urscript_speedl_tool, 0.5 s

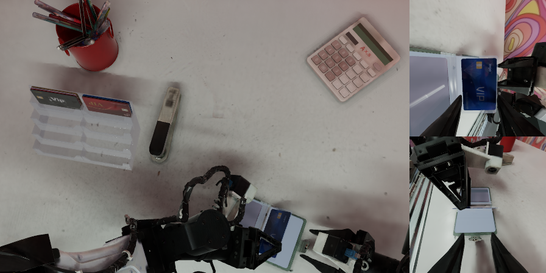R 180 763 -14, -76 55 34, 41 2 91, 44. L 96 771 -9, 85 53 -2, 52 -83 -18, 55. Camera 817, -1 97 24, 100 1 0

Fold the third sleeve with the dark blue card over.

speedl(in_tool([0.027, -0.005, 0.058, 0.04, 0.01, -0.03]), a=5) # right
rq_move(128) # right
speedl(in_tool([0.000, 0.005, -0.001, 0.00, 0.00, 0.00]), a=5) # left
rq_move(58) # left
